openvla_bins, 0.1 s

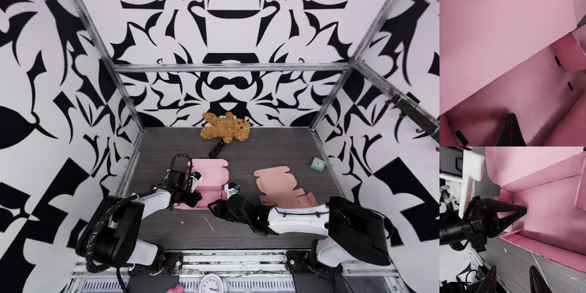R -28 259 709, -73 6 68, 62 49 62, 37. L -97 249 806, 55 31 78, 77 17 -61, 0. Camera 802, 0 -62 -78

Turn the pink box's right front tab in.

129 128 128 128 129 128 98 128 128 128 128 128 128 0
